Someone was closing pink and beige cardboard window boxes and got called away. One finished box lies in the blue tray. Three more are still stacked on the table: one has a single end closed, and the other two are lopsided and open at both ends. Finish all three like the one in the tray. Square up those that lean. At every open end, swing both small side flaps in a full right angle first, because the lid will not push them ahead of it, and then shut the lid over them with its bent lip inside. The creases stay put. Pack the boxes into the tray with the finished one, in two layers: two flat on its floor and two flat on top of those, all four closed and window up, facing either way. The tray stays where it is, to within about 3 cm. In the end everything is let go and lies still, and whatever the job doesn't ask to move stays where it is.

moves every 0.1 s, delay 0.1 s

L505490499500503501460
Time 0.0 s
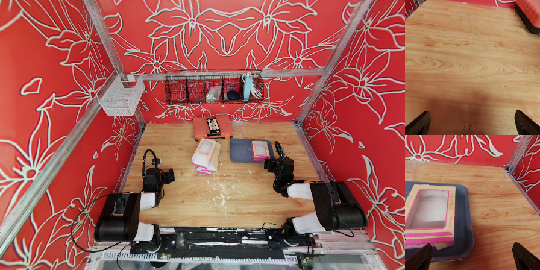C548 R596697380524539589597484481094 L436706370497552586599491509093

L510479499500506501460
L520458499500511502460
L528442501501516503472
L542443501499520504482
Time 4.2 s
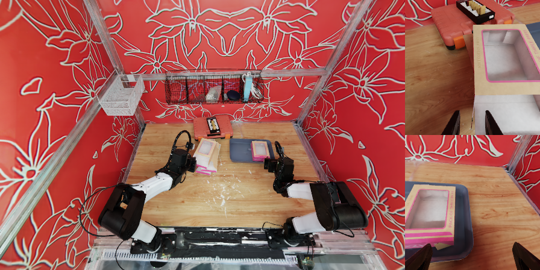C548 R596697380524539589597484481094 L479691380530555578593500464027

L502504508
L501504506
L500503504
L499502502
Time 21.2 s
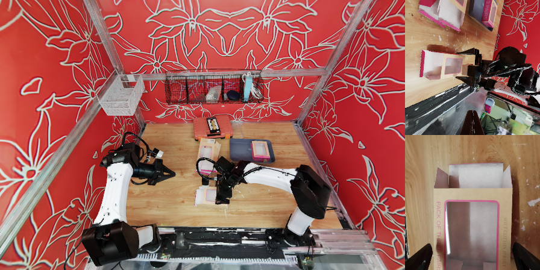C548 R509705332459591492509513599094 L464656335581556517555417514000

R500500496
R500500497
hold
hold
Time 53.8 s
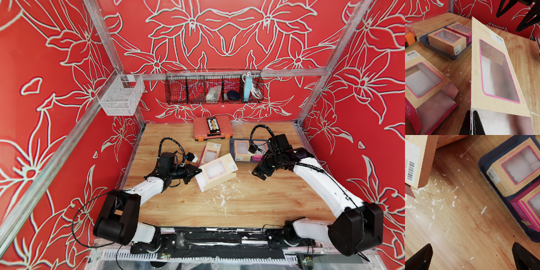C548 R560680355467589533561494579093 L492686355589538526534486407001

R499502462490476498500 L504516446509540510500
R498506476492486500500 L502528456504529507500
R498505485493491501500 L501535466499519503500
R497504489494494501500 L502534475498511500500
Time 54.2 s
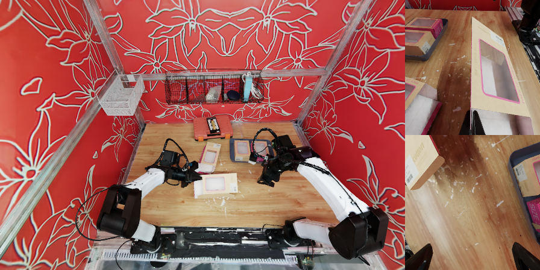C548 R561679346464591520542496591093 L492690346588547503503500400001

R497503491495496501500 L503533481497507498500
R497503493496497501500 L504527487498505497500
R498503496497499501500 L505521493499504496500
R499502498 L505518497499503496500
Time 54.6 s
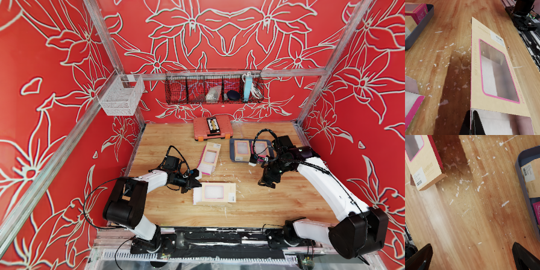C548 R561679344463591516538499592093 L491701342587549498498498400001

L505517499499503496500
L504520499498502497500
L503521498498502497500
L503522496497502498500
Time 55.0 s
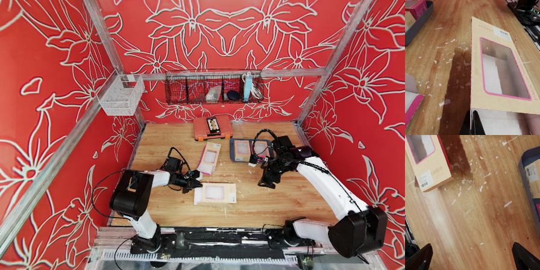C548 R560679343462591515538501593093 L492706345588548497497500400001

L502522495497502498500
L502515493497502498500
L502509492498502498500
L502503491498502498500
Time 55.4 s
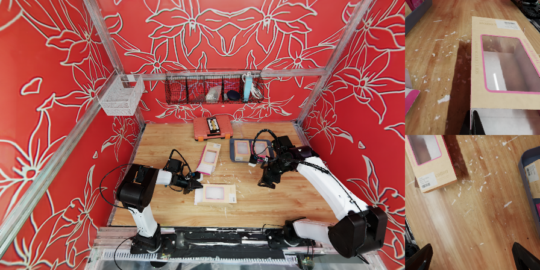C548 R560679343462591515538501593093 L493712346588548497497500400001

L502502490497502498500
L501503489496502498500
L501503489496502498500
L501502490496502498500
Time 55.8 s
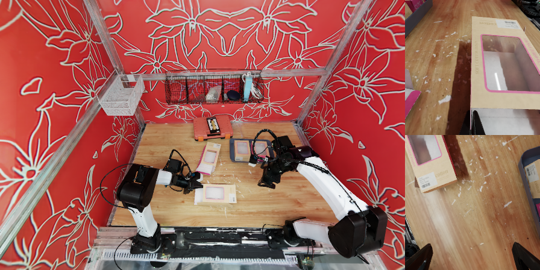C548 R560679343462591515538501593093 L493712346588547497496501400001

L501502492496501498500
L501500495497501499500
L501500496
hold
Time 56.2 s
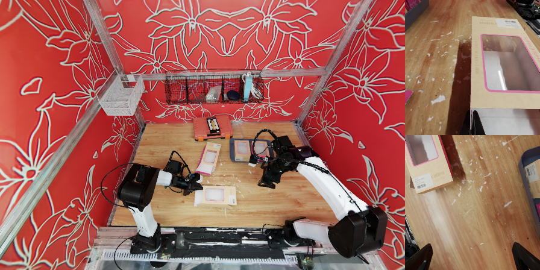C548 R560679343462591515538501593093 L493713344589546495496498400001

hold
hold
hold
hold
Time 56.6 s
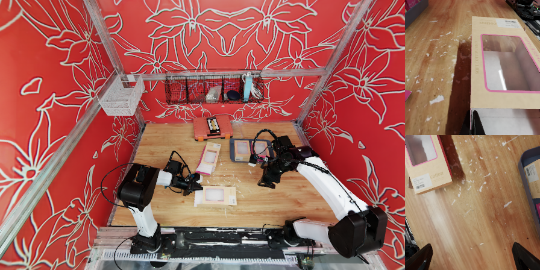C548 R560679343462591515538501592093 L493713344589546495495497400001

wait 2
L500502501
L500505501
L500507501500500501500
L500508502
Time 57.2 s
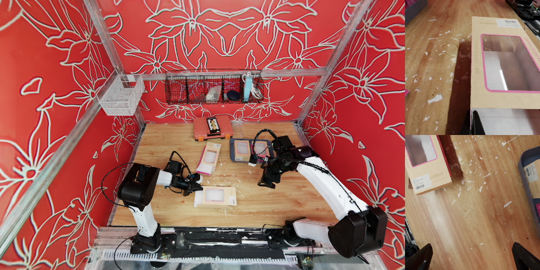C548 R560679343462591515538501592093 L493714343589546494495496400001

L500506502
L500506503
L499506503502499503500
L499506503502499503500
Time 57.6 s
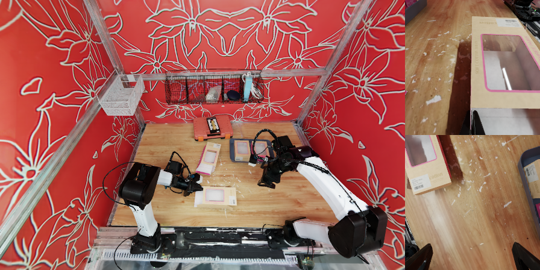C548 R560679343462591515538501592093 L493714343589545493495496400001

L499506503502499503520
L499506503502499503520
L499506501501499503513
L498506500500499503500
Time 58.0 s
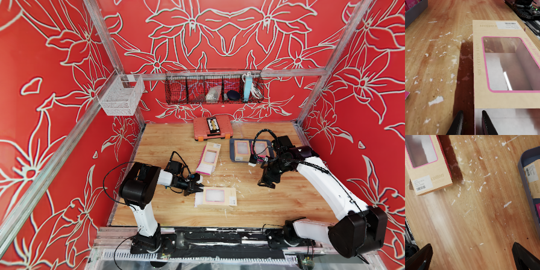C548 R560679343462591515538501592093 L493714344589545494495498400020

L498506500499499503500
L497505499499499503500
R488503498499497500500 L490501500
R477506496498495500500 L482496500
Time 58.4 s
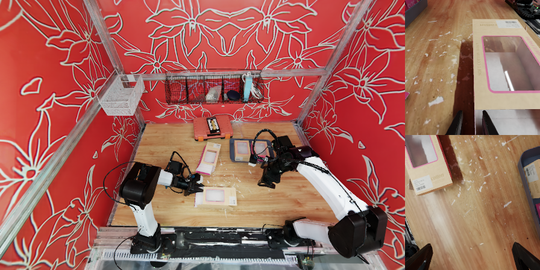C548 R560679343462591515538501592093 L493714344589545494494499400021

R455510493496491500500 L472490500
R441514491495489501500 L462484501
R432515491494488501500 L457475500499499501500
R431512494496489502500 L459463499499500498500
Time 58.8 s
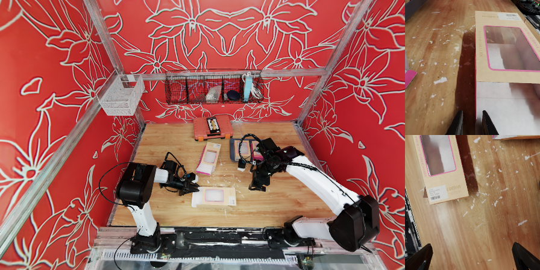C548 R544684338462592502523507597093 L483714345587549496499494400021

R430512497497490503500 L467449494486490496495
R429513498498490504500 L475441488471479495495
R436526496498491504500 L483435483458471494494
R442537493498493505500 L488433484451465494494
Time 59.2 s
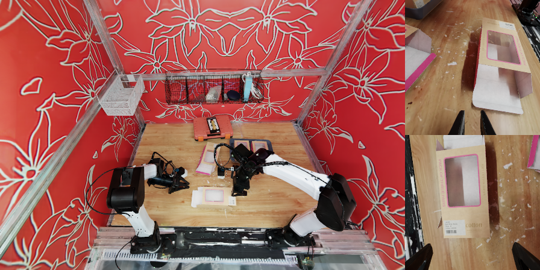C548 R525691335463593493511512599093 L473704344587549500511481402016

R462527496499496505500 L490434484446462493494
R477513499500499505500 L490434486444459493495
R488500502501500505500 L489434487443458493495
R492497501500500504500 L488436486442457493495
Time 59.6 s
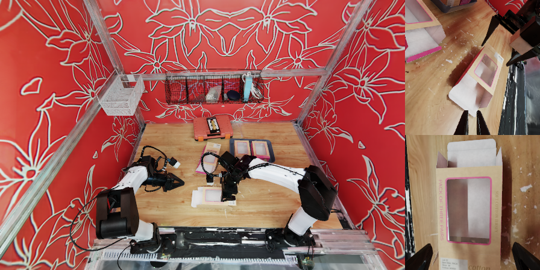C548 R515700334462592491506512599093 L468684340586550511545436438005

R494498499 L489437485442457493495
R496499498 L489438483442458493500
R496499498 L493455486457469494500
R497499498 L498472488472481495500
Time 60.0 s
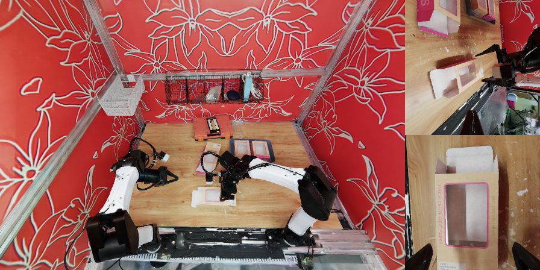C548 R514699334460591491506512599093 L464670338582555517557418490000

R498500499 L501486490485490496500
L501488494493494497507
L501486498499497497500
L502486499502498497500
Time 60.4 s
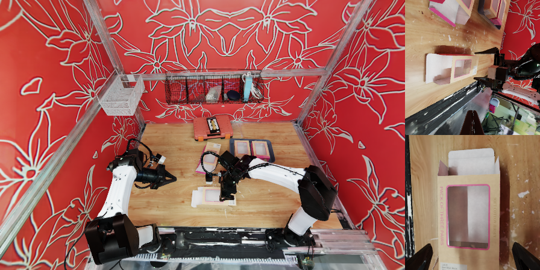C548 R513699334459591490506513599093 L464668335581557515556418514000

L501486500503499497500
L501488501504499497500
L502492501503500497500
L502495501502500498500
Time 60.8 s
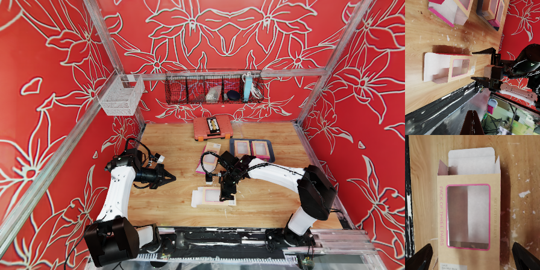C548 R513699334460591490506514599093 L464665335581557517555418514000

L502497501
L501499501
hold
hold
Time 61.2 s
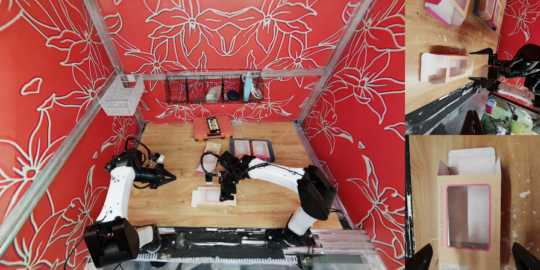C548 R513699334460591490506514599093 L464664335582555517553417514000

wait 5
R494505499
R489510499501501500500
R486513499
R488510501
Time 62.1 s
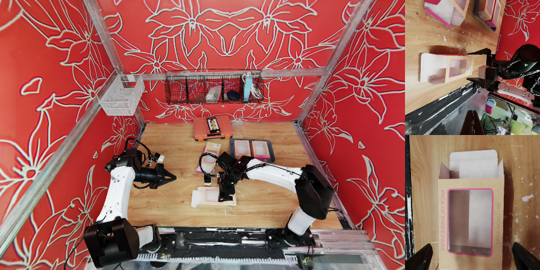C548 R510701333460591489504514599093 L464664335582555517553417514000

R493510503501503500500
R496510504501503499500
R498510504
R500508502
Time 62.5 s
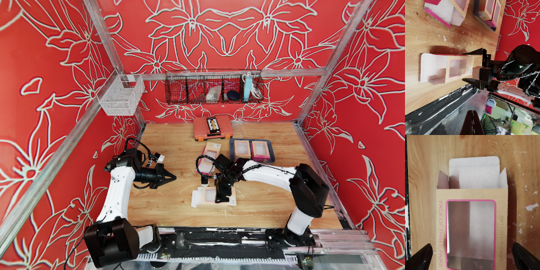C548 R508703333459591489505514599093 L464664335582555517553417514000

R501506501
R502504499
R503504496
R504504494
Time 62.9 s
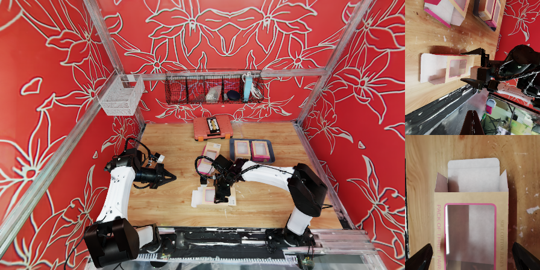C548 R507704333459590489505514599093 L464664335582555517553417514000

R505504493
R506503495
R506502498
R506501499
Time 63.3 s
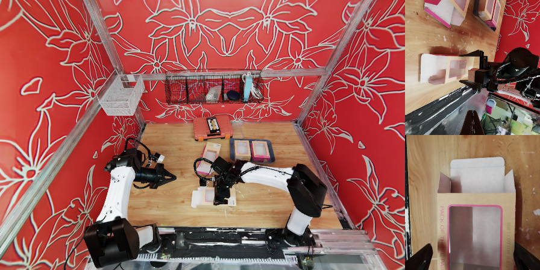C548 R506705331459591489505514599093 L464664335582555517553417514000

R506501499
R506500500
R506500500
R504499500
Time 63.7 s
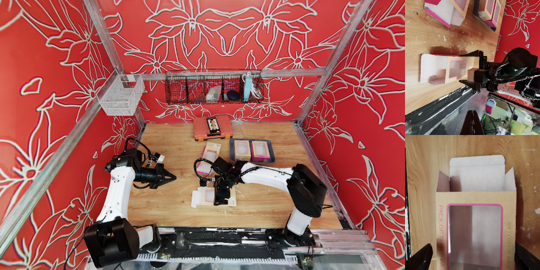C548 R507705331460591489506514599093 L464664335582555517553417514000

R502497500
R501497501
hold
hold
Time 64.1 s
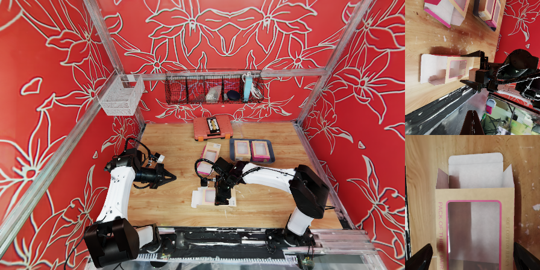C548 R508705331460591491507513599093 L464664335582555517553417514000

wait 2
R500501499
R500501498
R500500498
R499499498
hold
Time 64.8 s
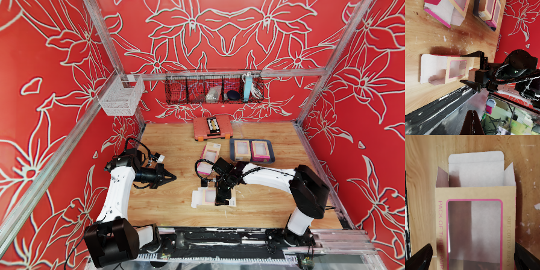C548 R508705331460591491507513599093 L464664335582555517553417514000

hold
R499500499503500501500
R499501499505500500500
R499502500507500500500
R498503502508500500500
R498504503508500500500
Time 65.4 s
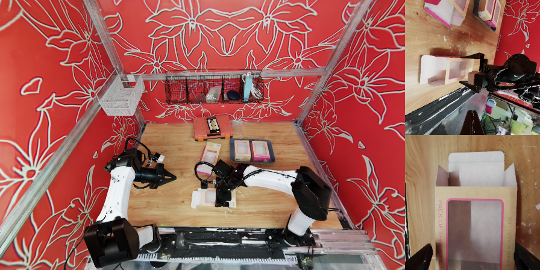C548 R508706330461592495506508599093 L464664335582555517553417514000

R498504503508501500500
R497503504506501500500
R497503504504501501500
R495504505503501501500
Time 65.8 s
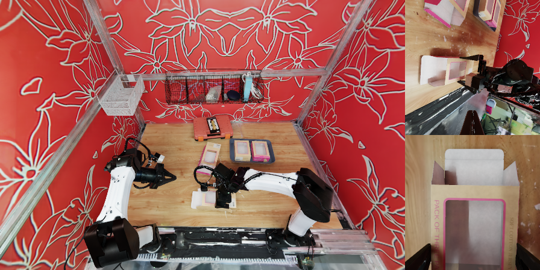C548 R508707329461592500506503600093 L464664335582555517553417514000

R495507504
R496506503
R496509502
R496512501
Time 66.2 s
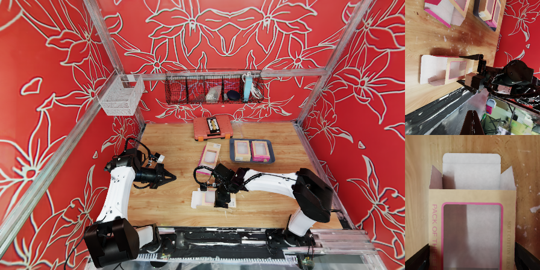C548 R507707330460591502506500600093 L464664335582555517553417514000

R496514501
R497513501
R499512501
R500510500
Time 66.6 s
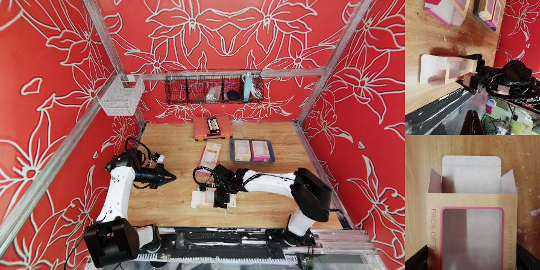C548 R506708331459591503506500600093 L464664335582555517553417514000

R500510500
R501510500
R501509500
R501505500
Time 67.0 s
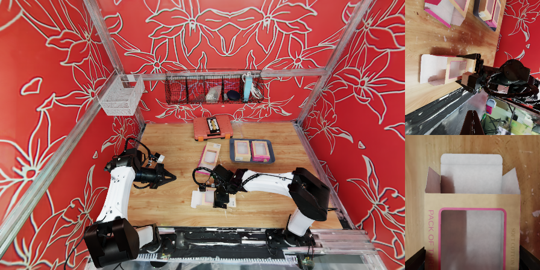C548 R506710331460591503507500600093 L464664335582555517553417514000

hold
hold
hold
R500500500500500500495
R500500500500500500495
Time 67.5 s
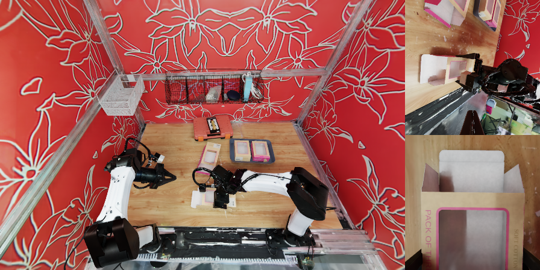C548 R506711331460592502507500600092 L464664335582555517553417514000

R500500500500500500494
R500500500500500500494
R500500500500500500495
R500500500500500500495
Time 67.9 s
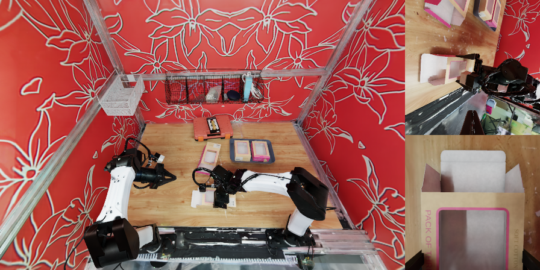C548 R506711331460592502507500600090 L464664335582555517553417514000

R500498500500500500507
R500496500
R500482500 L506502501
R500467500 L512505502500500499500
R499446508499496506500 L516506504
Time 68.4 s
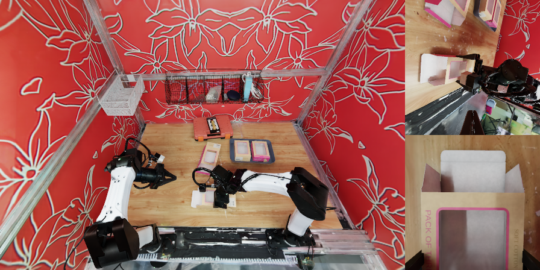C548 R506710330462592501507501600090 L466665335582555516553417514000

R497428516500492513500 L517506507
R495431534499486521500 L516505510502498498500
R497443548499481525500 L516505511502498498500
R495460555498476526500 L516504512502498498500
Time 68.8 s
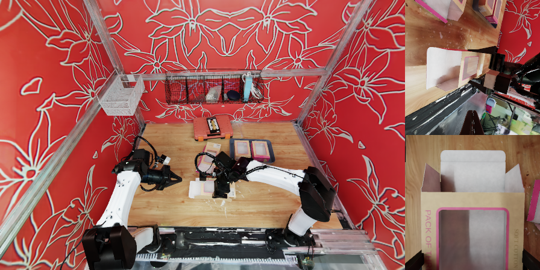C548 R505691343447585501502501600090 L471668335583554515553416514000

R492473555497473527500 L517504512503498499500
R491482530497476521500 L511502511503498499500
R492484505498482515500 L505499510503497500500
R494483487499487510500 L501497509503497500500
